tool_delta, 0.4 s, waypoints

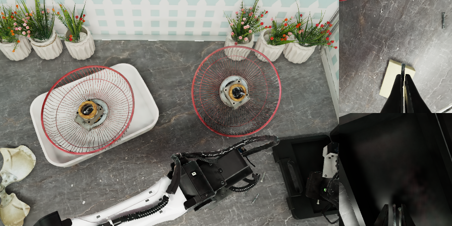R 422 839 196, 9 91 41, 98 -1 -21, 17. L 117 754 181, 24 92 30, 62 9 -78, 3. Camera 867, 2 90 43, 100 -2 0

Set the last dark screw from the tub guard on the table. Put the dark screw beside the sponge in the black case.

L552543543504519476497
